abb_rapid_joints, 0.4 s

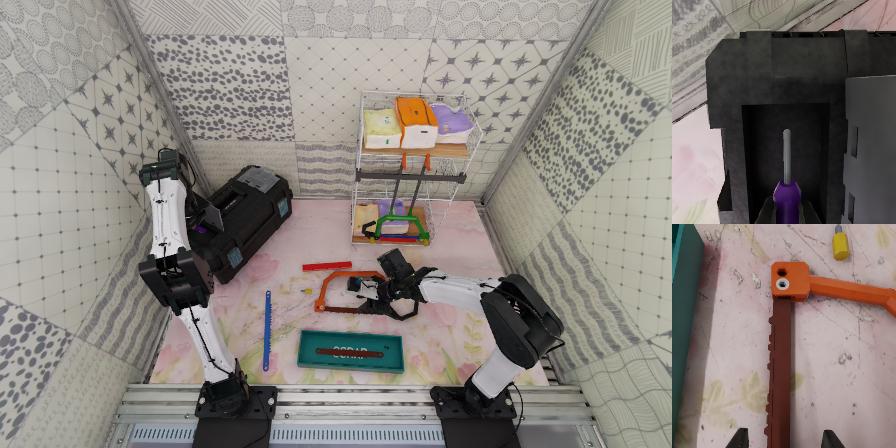R joints 36 98 51 -15 -29 -45, 252 -22 61, 5 64 -77, 100 -6 1, 41. L joints 18 123 136 -89 -9 -40, 418 473 230, 18 21 -96, 86 -51 5, 13. Camera -119 62 894, 63 -1 -78, 0 -100 1
T_ROB_R: MoveAbsJ [35.8,97.7,51.2,-15.4,-29.1,-44.5], vmax, fine, tool0;
T_ROB_R: g_MoveTo 41.2;
T_ROB_L: MoveAbsJ [18.3,123.3,136.3,-88.6,-8.9,-39.6], vmax, fine, tool0;
T_ROB_L: g_MoveTo 13.5;

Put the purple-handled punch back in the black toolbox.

T_ROB_R: MoveAbsJ [36.0,97.8,51.3,-16.1,-30.0,-44.8], vmax, fine, tool0;
T_ROB_R: g_MoveTo 41.9;
T_ROB_L: g_MoveTo 0.0;
